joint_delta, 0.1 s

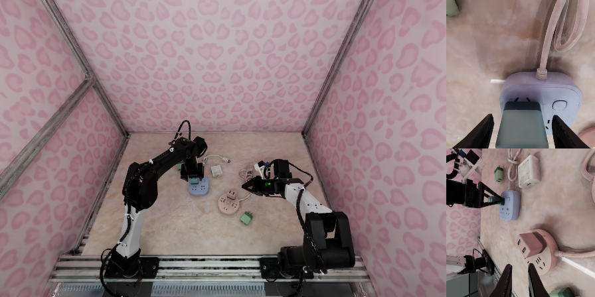R joints 3 81 45 -24 -51 20, 295 -158 125, 26 79 -55, 10 -59 -80, 15. L joints -30 130 112 -74 2 -32, 374 91 60, -5 0 -100, 6 -100 0, 64. Camera -114 -64 891, 64 1 -77, 0 -100 -1

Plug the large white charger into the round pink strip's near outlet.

R590525592426654522542 L499507530470498499501
